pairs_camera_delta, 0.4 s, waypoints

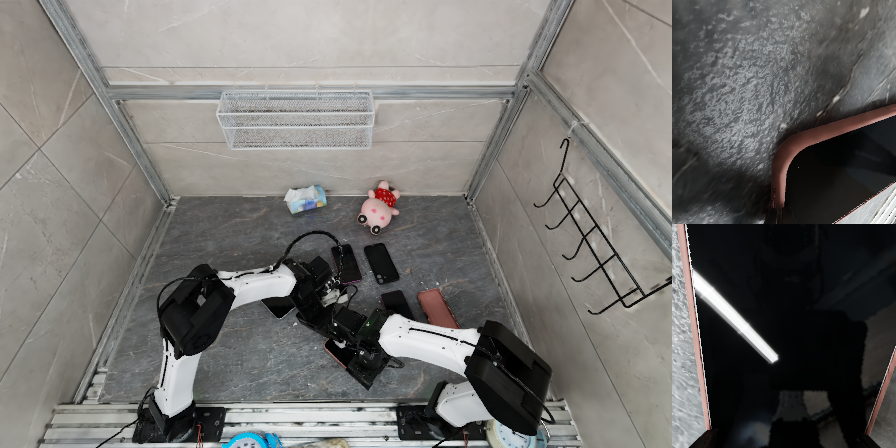R 85 370 816, 1 65 76, 64 -59 50, 62. L -21 302 878, 43 80 41, 65 5 -76, 2. Camera 888, 0 -64 -77

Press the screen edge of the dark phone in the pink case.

R: position x=+0 y=-4 z=-3 rotation rx=+0.2 ry=+0.0 rz=-0.1 grip=+5 | L: position x=-3 y=+19 z=+24 rotation rx=+2.5 ry=-2.0 rz=+2.7 grip=-2
